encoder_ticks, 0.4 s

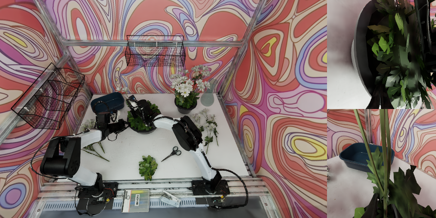R joints 45 132 98 18 0 -2, 471 162 150, 68 67 -29, 71 -71 4, 17. L joints -5 88 39 8 36 -33, 364 175 90, 55 -64 -54, -5 -67 74, 4. Camera -145 -34 857, 64 -2 -77, -2 -100 1
2565,3549,3158,2248,2049,2024,17,1992,3048,2488,2134,2463,1674,4

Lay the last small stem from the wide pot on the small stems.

2565,3549,3158,2246,2049,2024,2,1992,3055,2479,2095,2449,1671,3
